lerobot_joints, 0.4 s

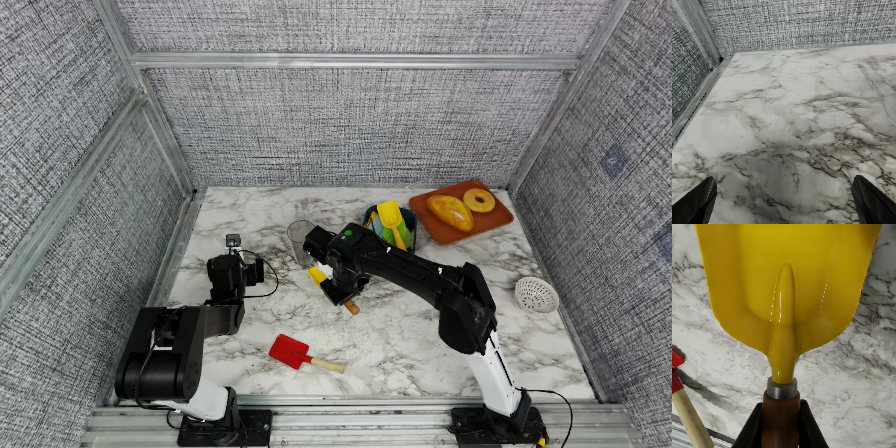R joints 52 126 115 -76 1 16, 270 39 100, 3 1 -100, 59 -80 1, 22. L joints 0 88 25 39 -9 3, 394 325 95, 90 14 -42, 11 -99 -11, 91. Camera -124 66 883, 63 -1 -78, -1 -100 1
{"right_j1.pos": 52.2, "right_j2.pos": 126.5, "right_j3.pos": 114.9, "right_j4.pos": -76.2, "right_j5.pos": 0.8, "right_j6.pos": 15.8, "right_grip.pos": 24, "left_j1.pos": 0.0, "left_j2.pos": 88.4, "left_j3.pos": 25.3, "left_j4.pos": 38.6, "left_j5.pos": -9.0, "left_j6.pos": 3.0, "left_grip.pos": 100}

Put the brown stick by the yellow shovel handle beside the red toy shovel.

{"right_j1.pos": 59.7, "right_j2.pos": 133.6, "right_j3.pos": 122.4, "right_j4.pos": -76.7, "right_j5.pos": 1.8, "right_j6.pos": 25.7, "right_grip.pos": 0, "left_j1.pos": 0.0, "left_j2.pos": 88.4, "left_j3.pos": 25.3, "left_j4.pos": 38.6, "left_j5.pos": -9.0, "left_j6.pos": 3.0, "left_grip.pos": 100}
